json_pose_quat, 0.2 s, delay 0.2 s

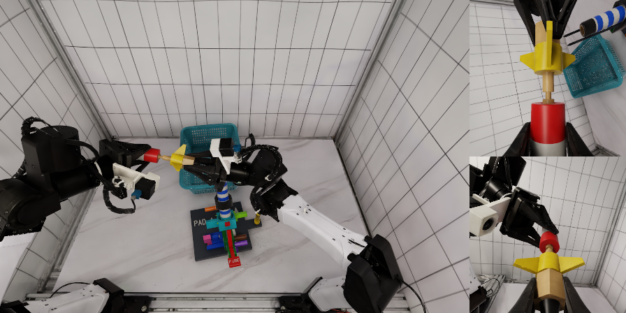R 246 46 428, 8 97 21, 98 -11 15, 25. L 247 152 453, 73 -54 -41, -34 24 -91, 33. Camera -123 -60 886, 65 0 -76, 0 -100 0
{"right": {"position": [0.246, 0.046, 0.428], "rotation": [0.481, -0.426, -0.462, -0.611], "gripper": 0.025}, "left": {"position": [0.247, 0.152, 0.453], "rotation": [0.241, -0.382, 0.749, -0.485], "gripper": 0.033}}

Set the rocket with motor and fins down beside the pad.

{"right": {"position": [0.245, 0.046, 0.429], "gripper": 0.014}, "left": {"position": [0.247, 0.142, 0.452], "rotation": [0.241, -0.382, 0.748, -0.486], "gripper": 0.022}}
